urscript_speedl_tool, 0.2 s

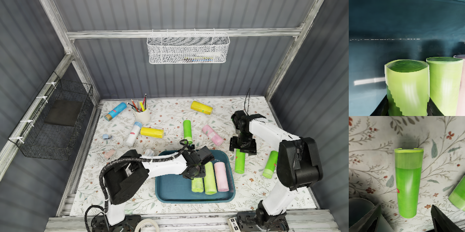R 318 814 423, 13 99 -3, 96 -13 -26, 73. L 91 850 338, 23 95 23, 97 -23 -1, 40. Camera 893, -1 78 63, 100 2 0

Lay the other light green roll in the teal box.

speedl(in_tool([-0.004, 0.001, 0.002, -0.01, -0.02, 0.01]), a=5) # right
rq_move(66) # right
speedl(in_tool([0.003, 0.005, 0.001, 0.00, 0.02, -0.01]), a=5) # left
rq_move(182) # left
